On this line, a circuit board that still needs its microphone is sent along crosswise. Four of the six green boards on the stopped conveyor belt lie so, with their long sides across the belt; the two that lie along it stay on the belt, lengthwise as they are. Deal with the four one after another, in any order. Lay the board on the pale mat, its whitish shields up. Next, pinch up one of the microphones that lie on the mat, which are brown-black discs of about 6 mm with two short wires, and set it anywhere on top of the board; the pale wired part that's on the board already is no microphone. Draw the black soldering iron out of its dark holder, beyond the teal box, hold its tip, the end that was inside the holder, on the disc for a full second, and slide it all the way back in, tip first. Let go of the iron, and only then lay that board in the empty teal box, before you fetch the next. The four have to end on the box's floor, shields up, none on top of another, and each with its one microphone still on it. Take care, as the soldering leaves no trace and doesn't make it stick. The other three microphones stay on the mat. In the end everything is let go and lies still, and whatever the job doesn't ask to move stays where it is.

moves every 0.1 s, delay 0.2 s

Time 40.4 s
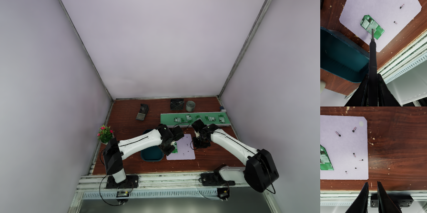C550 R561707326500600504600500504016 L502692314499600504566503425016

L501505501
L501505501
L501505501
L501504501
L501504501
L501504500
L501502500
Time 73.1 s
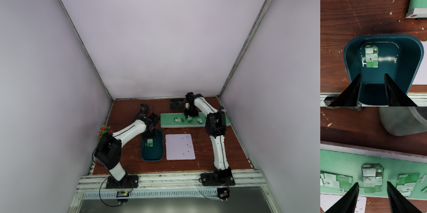C550 R557716393500600501599500516055 L474705343497600509600503501047

R500505499 L502486499503499499500
R500502499 L502487499503499499500
L502487499503499499500
L502488500503499498500
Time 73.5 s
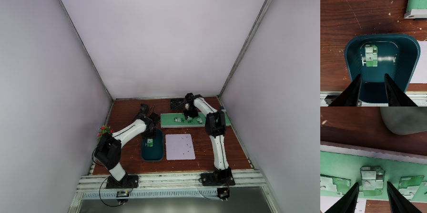C550 R557717392500600500599500516055 L474704343497600509600503501047

L502491502
L500496501
hold
hold
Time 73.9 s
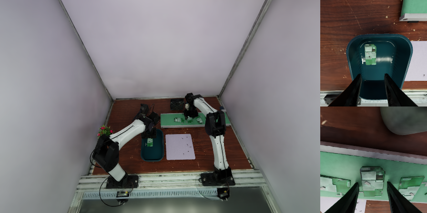C550 R557718392500600500599500516055 L475700343499599512600501502047

hold
R499499500500500500495
R500499500500500500495
R500499500500500500495
R500499500500500500495
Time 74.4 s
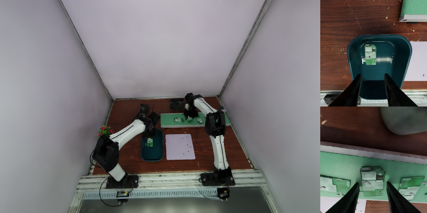C550 R557718392500600500599500516051 L475700343499599512600501502047

R500499500500500500495
R500499501500500500495
R500499501500500500495
R499499501500500500495
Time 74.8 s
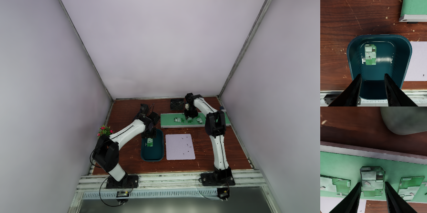C550 R557718392500600500599500516045 L475700343499599512600501502047

R499499502501500500495
R500499502501500500495
R500499502501500500495
R499490500500501500508 L494494507503502500500
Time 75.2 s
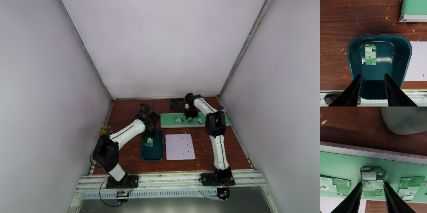C550 R557718392500600500599500516043 L475700343499599512600501502047

R498480499 L488487514506504499500
R494473491 L481480523511507498500
R490472480499503500500 L475475531514508497500
R486471471498503500500 L475474535516510497500
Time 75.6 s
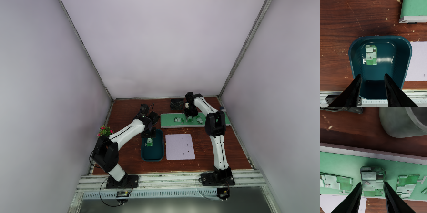C550 R557714394500600502599500516043 L472698345499599515600501501047

R480471464500503500500 L475481538517512497500
R476472462502503501500 L476487540517513498500
R475478461503504501500 L476491542518514497500
R474484465504504501500 L479492544518514496500
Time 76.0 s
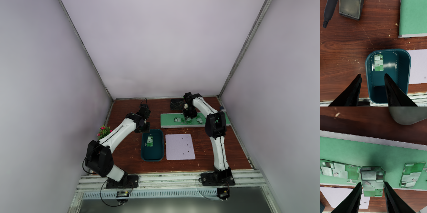C550 R552711384501600497599499514043 L461692354502596529600499495047

R475487468505505502500 L481493545519515495500
R475488469505505502500 L482493547520515494500
R482487480505505502500 L490492537517513495500
R482486480505505502500 L491492538518514495500
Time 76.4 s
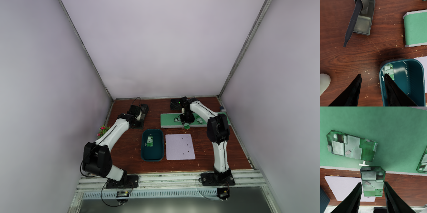C550 R544710371502600496599499513043 L451693365507591540599499487047

R481487476505505502500 L490492541518514495500
R479488468504505501500 L482495546519514494500
R483487475504503501500 L488496538516511495500
R482487476504504502500 L493504537516513496500
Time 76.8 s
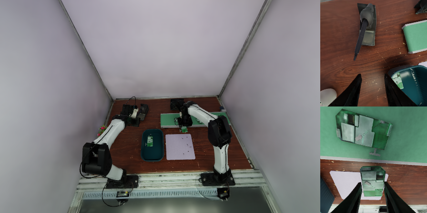C550 R538709363502600497599499510043 L444692374513585551598498479047

R482490472504505502500 L497509537518515496500
R480491467503505502500 L495511540519515495500
R476494464504505501500 L496515538519513495500
R475497465504505502500 L503514536520513495500
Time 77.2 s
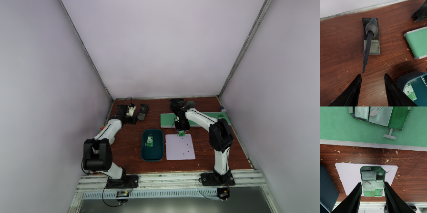C550 R532709354501600497600499509043 L439696381520579558596498471047

R479501467504506502500 L508513533521513495500
R481508470504506502500 L507505526517510496500
R482512475504507502500 L505495521514508497500
R484513480504506503500 L504488517512506498500
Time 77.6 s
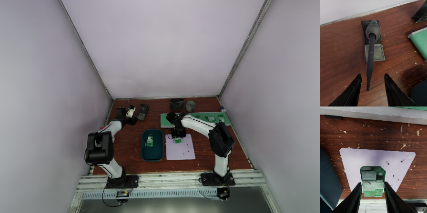C550 R525712342502600497600498508043 L439705387527572564593498463047

R488508487504506503500 L504489513510505498500
R491508492504505503500 L503492510507504499500
R492507494504504503500 L502495508506503499500
R493508493503503502500 L501497506504503499500
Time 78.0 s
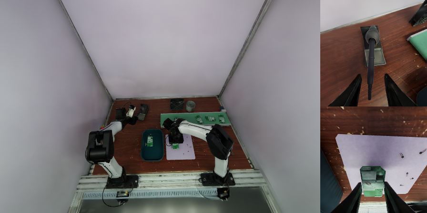C550 R521717336501600498600499504043 L440703390529567568592500460047

R495506494502502501500 L501499505503502499500
R497506496502502501500 L501501502
R500509497
R502509496
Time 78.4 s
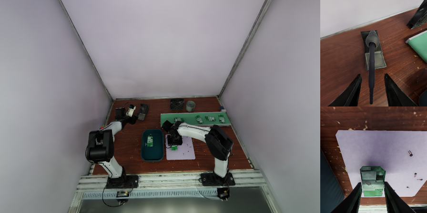C550 R519719335500600499600500502043 L440702392531564570591501458047

R502509497
R502509497 L500502499
R502510496
R503510496
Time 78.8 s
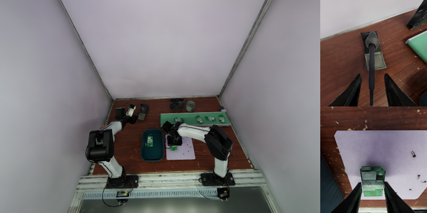C550 R519721335499600500600501501043 L440702392532564570591501458047

R503508496
R503507496
R503506496
R503505496
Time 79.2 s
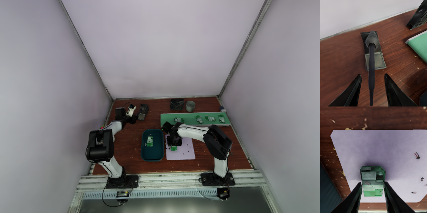C550 R518723335499600500600501501043 L440702392532564570591501458047

R504504495
R504504495
R504504495
R503502497
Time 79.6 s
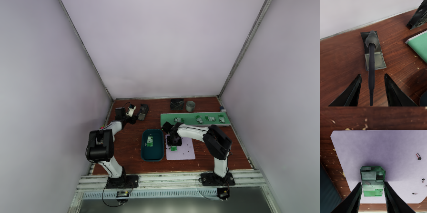C550 R518723335499600500600501501043 L440702392532564570591501458047

hold
hold
hold
R501499500501500500514
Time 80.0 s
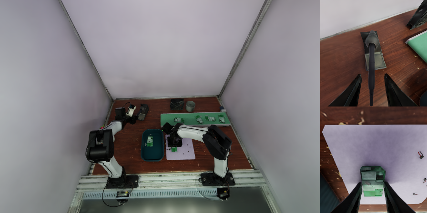C550 R519724334500600499600500501043 L440702392532564570591501458047

R500499501501500500507
hold
R500498501
R500498501
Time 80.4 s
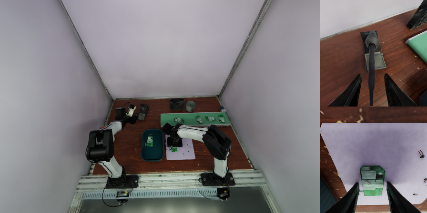C550 R519725334500600499600500501051 L440702392532564570591501458047

R500498501
R499498501
R502487499
R504476497
R514475488502500502500
R523479481503500503500
R528488476502500502500
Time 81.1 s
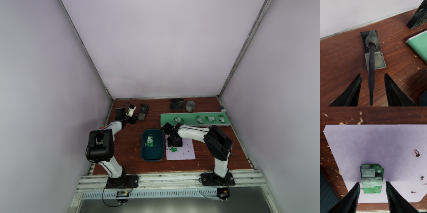C550 R520721333499600501600501501051 L440702392532564570591501458047

R523494480
R516500487501500502500
R512504490
R510505492502500503500
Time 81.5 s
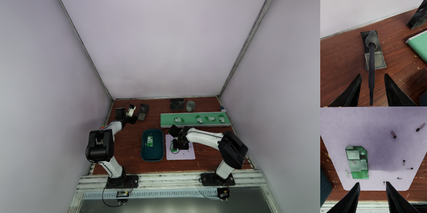C550 R529718326498600502600502501051 L440702392532564570591501458047

R507504495502500503500
R504502497502500503500
R503501498502500503500
R503502498502500503500
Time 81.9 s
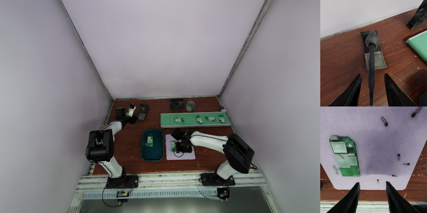C550 R533720322497600503600503501051 L440702392532564570591501458047

R504502497
R503501498
hold
hold
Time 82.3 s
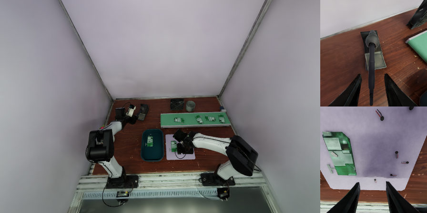C550 R535721321496600504600504501051 L440702392532564570591501458047

R499499502
hold
hold
hold
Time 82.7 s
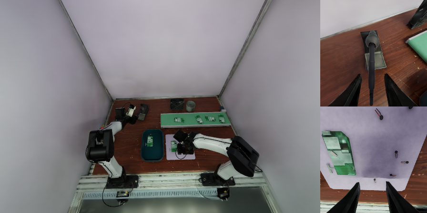C550 R535721321495600505600505501051 L440702392532564570591501458047

hold
hold
R500504499499499499465
R501507499498499498465
R501508499497499498482
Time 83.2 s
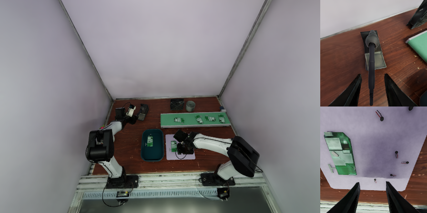C550 R535720321495600505600505501035 L440702392532564570591501458047

R502510499497499497500
R503513498496499496500
R503512498496499496500
R503512498496500496500
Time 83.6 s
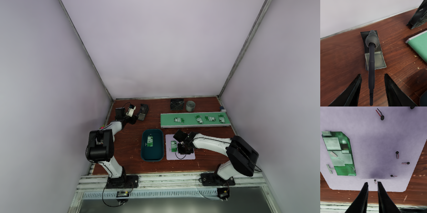C550 R535722321496600504600504501017 L440702392532564570591501458047

R502509498497500497500
R502508499497500497500
R501506499498500498500
R501506499498500498500
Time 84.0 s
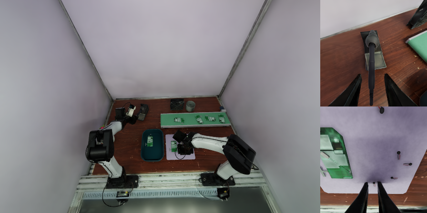C550 R536723320498600502600502501017 L440702392532564570591501458047

R501505499
R501505499
R501504500
R500502500
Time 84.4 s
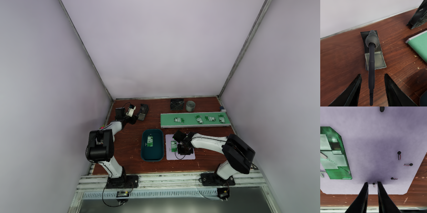C550 R536724320499600501600501501017 L440702392532564570591501458047

hold
hold
R500500501499500500483
R500500501499500500483
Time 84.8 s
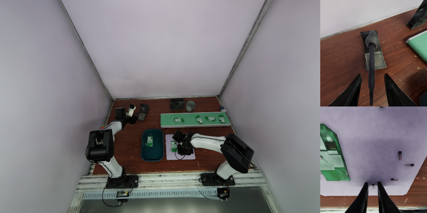C550 R536725320500600501600500501017 L440702392532564570591501458047

R499500500500499500495
hold
hold
hold
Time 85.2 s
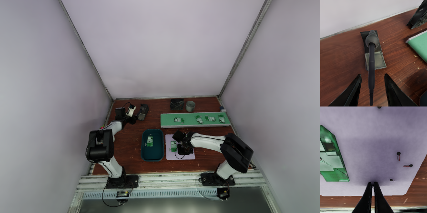C550 R536725320500600500600500501003 L440702392532564570591501458047

R499493502
R497485503501500501497
R486478511
R477474517502500502497
R479478515
R477489515500501500497
R479498512499500499497
